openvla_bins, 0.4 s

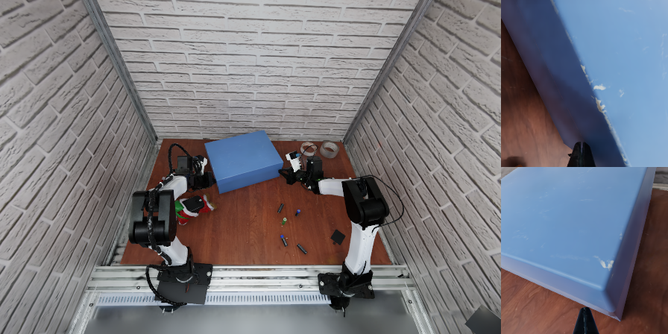R 152 23 1010, -75 -17 63, 65 -33 68, 0. L -174 66 946, 50 5 87, 85 -22 -47, 0. Camera 886, 4 -61 -79

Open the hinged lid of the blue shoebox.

128 110 112 140 126 130 0 127 115 115 128 127 128 0
